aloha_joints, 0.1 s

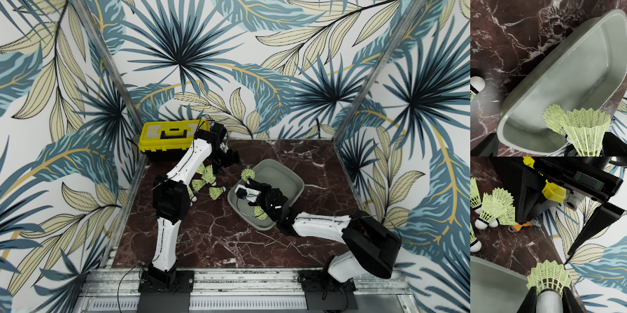R joints 47 89 37 41 16 -50, 336 -8 179, 83 51 -21, 46 -44 77, 23. L joints -22 125 122 -73 28 -35, 411 58 168, 0 -51 -86, 17 -85 51, 88. Camera -88 63 897, 62 -2 -79, -1 -100 2
[-0.384, 2.177, 2.125, -1.276, 0.489, -0.604, 0.97, 0.827, 1.561, 0.638, 0.710, 0.284, -0.867, 0.26]

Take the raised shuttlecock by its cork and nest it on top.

[-0.383, 2.251, 2.202, -1.267, 0.264, -0.565, 0.53, 0.760, 1.401, 0.732, 0.239, 0.161, -0.720, 0.19]
